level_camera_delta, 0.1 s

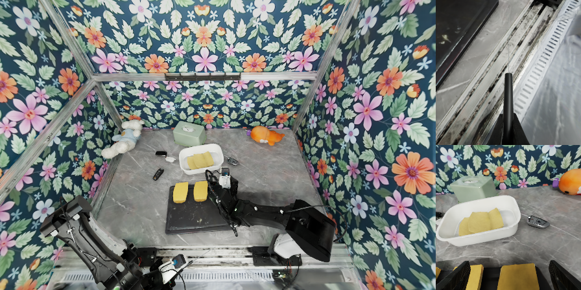R 11 746 408, -10 35 93, 99 11 6, 86. L -148 797 56, 57 75 32, 51 -2 -86, 9. Camera 889, 0 78 63, 100 1 0

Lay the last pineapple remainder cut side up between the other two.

R547508509497502491501 L503503535490507495491
